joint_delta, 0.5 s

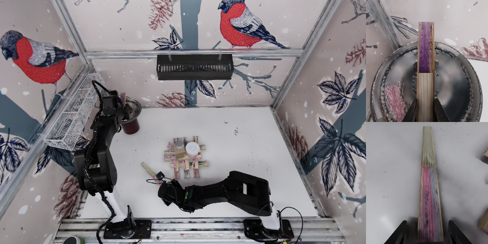R joints 76 119 65 5 23 23, 177 156 19, 51 49 -71, 70 -72 0, 55. L joints 11 105 85 -16 2 -1, 528 397 208, 79 13 -60, 17 -98 1, 22. Camera -116 55 895, 63 1 -77, 0 -100 -1

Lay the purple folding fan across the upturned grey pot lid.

R498504493511500489499 L499501478515500491497
